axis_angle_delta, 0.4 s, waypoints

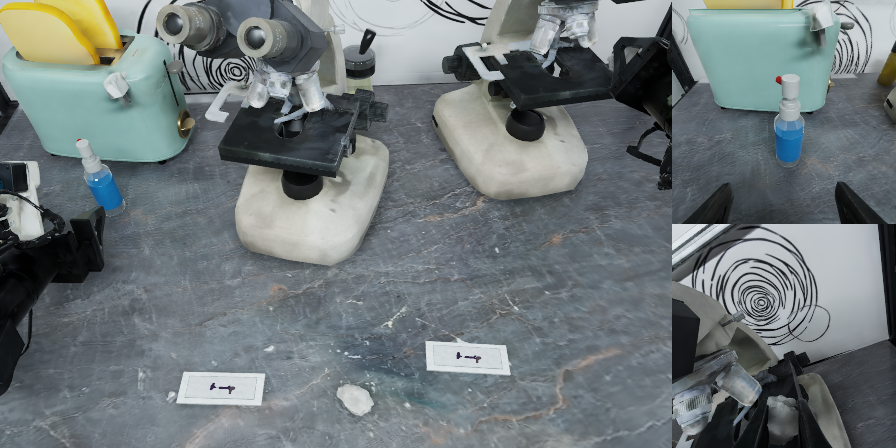R 489 -359 220, 100 4 -6, 1 -90 -43, 23. L 393 327 76, 97 -7 -23, -7 -100 1, 72. Camera -59 3 553, 66 -1 -75, -4 -100 -2

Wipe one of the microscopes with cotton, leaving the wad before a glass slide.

right position: 0.0 0.0 0.4; rotation: -0.06 -0.99 -0.09 1.1; gripper: 1.5
left position: 0.0 0.0 0.0; rotation: -0.32 0.94 -0.13 0.1; gripper: 7.2
